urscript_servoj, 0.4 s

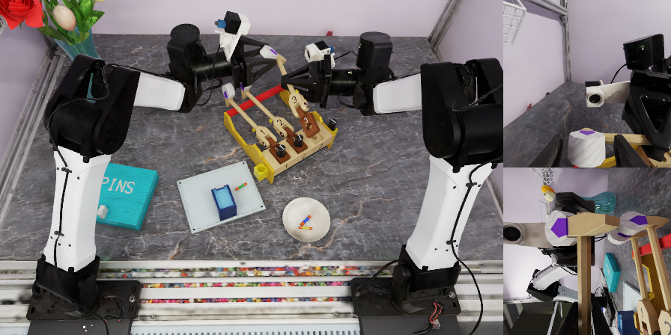R joints 6 117 64 34 -78 70, 420 -91 164, 9 99 -7, 0 -7 -100, 10. L joints -23 133 84 51 52 -3, 486 -48 178, 26 -97 2, -97 -26 3, 47. Camera -120 2 709, 51 -2 -86, -1 -100 1
servoj([0.1122, 2.0360, 1.1216, 0.5857, -1.3647, 1.2267]) # right
rq_move(228) # right
servoj([-0.4095, 2.3172, 1.4722, 0.8872, 0.9025, -0.0456]) # left
rq_move(122) # left

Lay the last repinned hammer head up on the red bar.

servoj([0.1122, 2.0369, 1.1216, 0.5856, -1.3647, 1.2267]) # right
rq_move(255) # right
servoj([-0.4164, 2.3227, 1.4980, 0.8830, 0.8903, -0.0359]) # left
rq_move(121) # left
